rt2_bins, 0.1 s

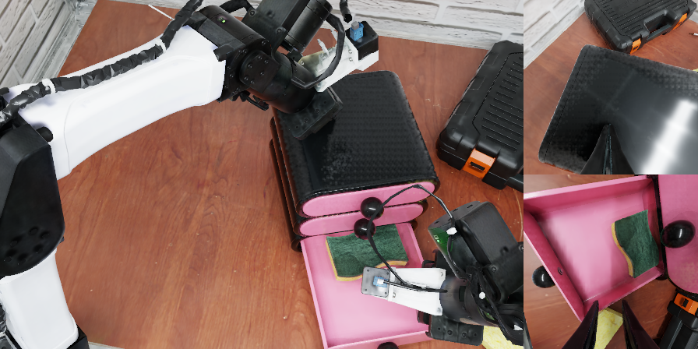R 178 -148 93, 33 24 -92, 94 2 34, 26. L 367 15 201, 36 -50 -79, -81 -59 0, 0. Camera -101 24 766, 53 9 -84, 18 -98 1

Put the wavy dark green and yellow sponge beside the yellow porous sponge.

0 134 136 125 126 121 140 228 128 128 128 128 128 128 255
